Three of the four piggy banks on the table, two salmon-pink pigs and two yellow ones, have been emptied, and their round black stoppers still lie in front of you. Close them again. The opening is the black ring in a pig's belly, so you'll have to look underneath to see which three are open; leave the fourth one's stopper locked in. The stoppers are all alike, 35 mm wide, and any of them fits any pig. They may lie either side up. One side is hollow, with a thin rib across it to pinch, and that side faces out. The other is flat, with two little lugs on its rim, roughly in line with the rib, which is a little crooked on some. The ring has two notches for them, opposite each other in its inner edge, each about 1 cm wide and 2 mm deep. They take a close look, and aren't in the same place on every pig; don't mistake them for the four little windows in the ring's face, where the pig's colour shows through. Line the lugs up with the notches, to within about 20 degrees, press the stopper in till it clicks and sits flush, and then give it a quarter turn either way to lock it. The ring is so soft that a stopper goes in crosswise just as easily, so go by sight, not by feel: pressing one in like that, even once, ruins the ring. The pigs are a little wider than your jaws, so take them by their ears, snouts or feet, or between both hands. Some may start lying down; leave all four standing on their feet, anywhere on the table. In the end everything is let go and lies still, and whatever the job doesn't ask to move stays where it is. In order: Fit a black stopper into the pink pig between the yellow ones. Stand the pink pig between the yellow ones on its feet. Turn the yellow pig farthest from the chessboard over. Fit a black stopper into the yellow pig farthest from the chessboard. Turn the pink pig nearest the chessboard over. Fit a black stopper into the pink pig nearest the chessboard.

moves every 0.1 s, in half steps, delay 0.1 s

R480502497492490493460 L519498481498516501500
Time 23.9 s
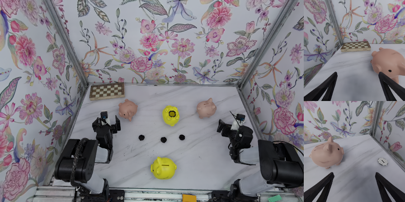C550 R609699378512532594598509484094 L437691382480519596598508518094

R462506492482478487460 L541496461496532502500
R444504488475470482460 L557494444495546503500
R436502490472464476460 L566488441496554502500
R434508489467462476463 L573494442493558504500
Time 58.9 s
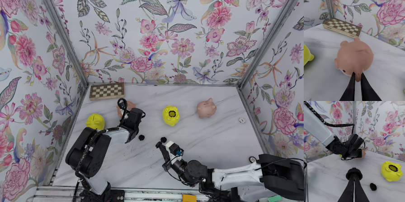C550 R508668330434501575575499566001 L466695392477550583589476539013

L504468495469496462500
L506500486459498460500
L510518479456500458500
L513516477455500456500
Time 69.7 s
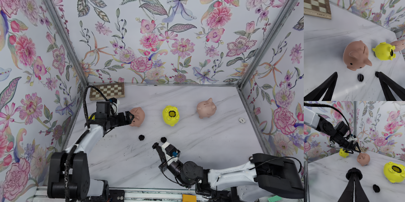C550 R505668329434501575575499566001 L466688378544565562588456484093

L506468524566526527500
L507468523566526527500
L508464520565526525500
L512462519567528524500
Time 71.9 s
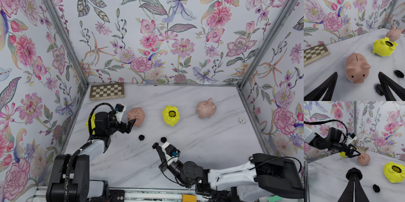C550 R505668329434501575575499566001 L469684380551536578584499446093

L513508520499486503500
L514514527500490500500
L508516532500492500500
L511510535504494500500
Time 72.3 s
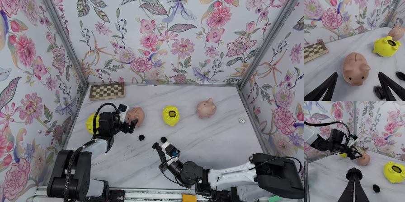C550 R505668329434501575575499566001 L471690382548540578586497449093

L516502539507494501500
L519494546511496499500
L518488547511494499500
L514486545511494499500
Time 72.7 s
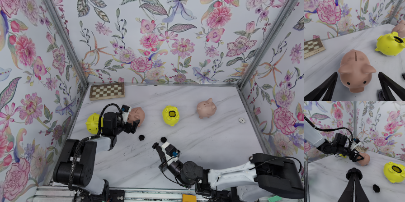C550 R505668329434501575575499566001 L473694385548541578586497449093

L513484538511496499500
L509482531511496499500
L510482528509496500500
L511482526508498498500
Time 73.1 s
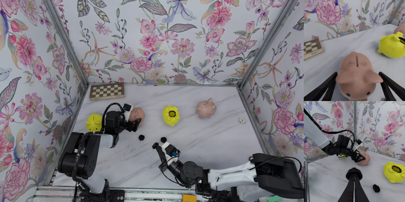C550 R505668329434501575575499566001 L475696388548540578586498449093

L513484529508498498500
L512488528506498499500
L516490526506498499500
L511486521506498499500
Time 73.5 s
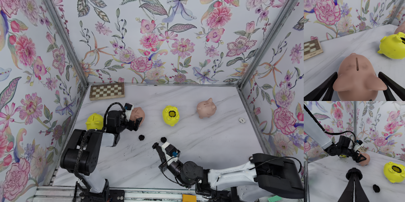C550 R505668329434501575575499566001 L476697390548540578586498449093

L507482519506498499500
L506482515506498499500
L506482515506498499500
L506482515506498499500
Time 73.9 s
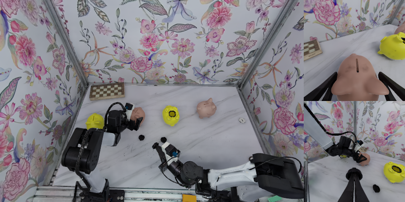C550 R505668329434501575575499566001 L477697391548539578586498448093

L506484515
L505486513
L502490508
L499498503
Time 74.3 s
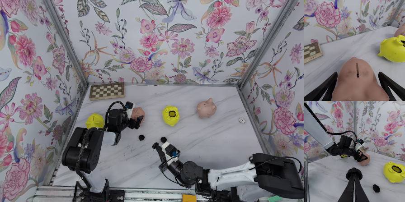C550 R505668329434501575575499566001 L478695393548537579586499449093

hold
hold
hold
hold
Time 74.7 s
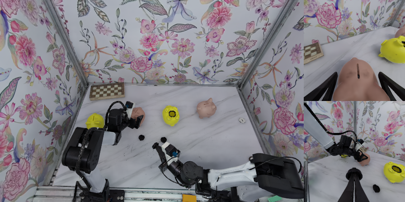C550 R505668329434501575575499566001 L477695393548537580586499449093

L500500500500500500460
L500500500500500500460
L502502499497500499460
L501504497496500500460
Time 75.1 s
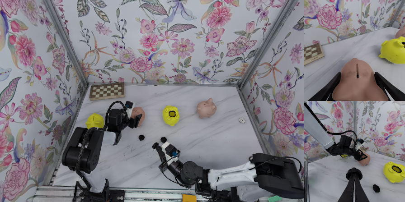C550 R505668329434501575575499566001 L477694393547536580586500449076

L501504497497500499460
L501506497497500499460
L501504497
L501504497
L501504497
L501504497
L501504497
L501504497
L501504497
L501504497
L501504497
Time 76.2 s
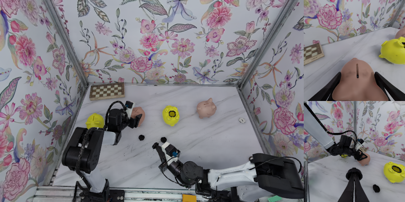C550 R505668329434501575575499566001 L477694393547536581586499450076

L501504497
L501504497
L501504497
L501504497
R480500522 L499476489496500500490
R459500543 L497446481495500498490
R462502540 L495448482
R480506526 L494440483489500488490
R495506507 L496438484483498480490
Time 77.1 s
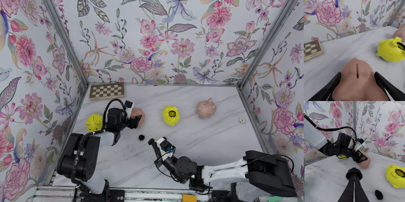C550 R500667333435501576576499565001 L477692390547542578587495450076

R497506504 L498438479475498473490
R498506505 L495436478474496466490
R498506505 L491444478471494465490
R500506504 L492452475468494465490
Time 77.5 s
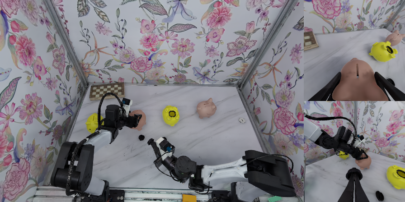C550 R499668333434501575575499566001 L478687385551548571586476454076

L495452473466496464490
L496446475467496463490
L498444474470496464490
L497444472470496464490
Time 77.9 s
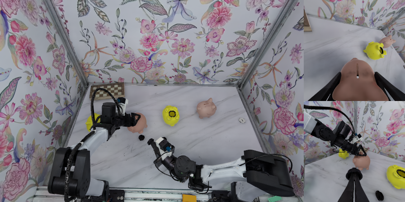C550 R499668334434501575575498566001 L477685380557555561582453467076

L499444471469496462490
L499444471469496462490
L499442471469496462490
L501442470469498462490
